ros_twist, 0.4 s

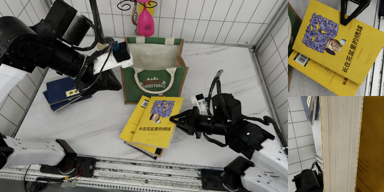R 153 -77 154, 25 85 -45, -14 -43 -89, 13. L 145 102 343, 14 -64 -75, -98 -22 1, 0. Camera -137 5 742, 54 5 -84, 9 -100 1

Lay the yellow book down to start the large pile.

right_twist: {linear: {x: 0.016, y: -0.051, z: 0.248}, angular: {x: 0.56, y: -0.69, z: -0.34}}
right_gripper: {position: 0.000}
left_twist: {linear: {x: 0.000, y: 0.000, z: 0.000}, angular: {x: 0.00, y: 0.00, z: 0.00}}
left_gripper: {position: 0.000}
